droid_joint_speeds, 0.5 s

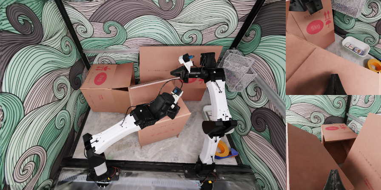R joints 1 117 145 -64 -67 -35, 432 -136 445, 30 93 -23, 95 -30 4, 0. L joints -62 101 112 -38 -12 -7, 263 -135 374, 59 -68 -45, -75 -66 1, 0. Camera -110 38 911, 64 0 -77, -2 -100 -2

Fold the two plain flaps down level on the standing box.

[0.03, 0.03, -0.01, -0.34, 0.17, -0.34, 1.00, 0.00, 0.00, 0.01, -0.01, 0.00, 0.00, 1.00]
